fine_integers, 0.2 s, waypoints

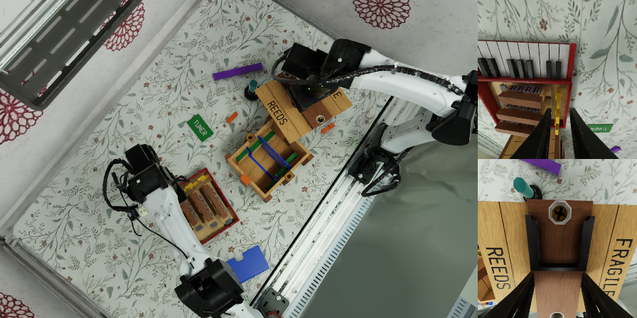R 267 -263 168, 13 -6 -99, -37 -93 1, 62. L 413 153 86, 0 0 -100, 95 -31 0, 27. Camera 219 106 985, 11 -15 -98, -81 -59 0
26748,-26328,16824,30400,-5806,2114,6182,41321,15350,8612,25430,18429,1,2699

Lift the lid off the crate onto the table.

26838,-29880,16958,30458,-5639,2540,4844,41309,15343,8563,25337,18535,-177,2762
